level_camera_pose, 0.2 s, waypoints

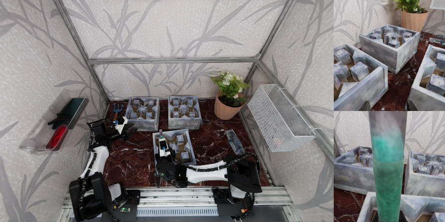R -31 691 340, -19 10 98, 98 -5 19, 15. L -204 679 433, 77 21 60, 62 -1 -78, 39. Camera 896, -1 78 63, 100 1 0
R492673335481510598598495519015 L449670358577521560562499422039

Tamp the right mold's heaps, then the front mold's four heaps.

R493684334481515597596483521000 L449670358577521560562498421039
